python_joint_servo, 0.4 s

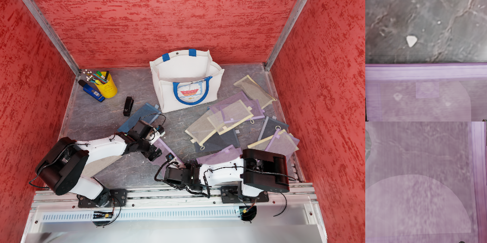R joints 81 89 36 -16 16 39, 97 -25 14, 34 28 -90, 63 -77 0, 50. L joints -38 89 37 -14 8 8, 228 96 18, 22 -35 -91, -75 -66 7, 91. Camera -115 -40 934, 47 -1 -88, -3 -100 -1
right.servo_j([1.416, 1.555, 0.621, -0.285, 0.277, 0.680])
right.gripper.move(0.050)
left.servo_j([-0.663, 1.556, 0.638, -0.236, 0.145, 0.144])
left.gripper.move(0.091)

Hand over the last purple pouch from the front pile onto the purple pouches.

right.servo_j([1.415, 1.561, 0.614, -0.287, 0.274, 0.681])
left.servo_j([-0.516, 1.374, 0.514, -0.122, 0.505, 0.104])
left.gripper.move(0.076)
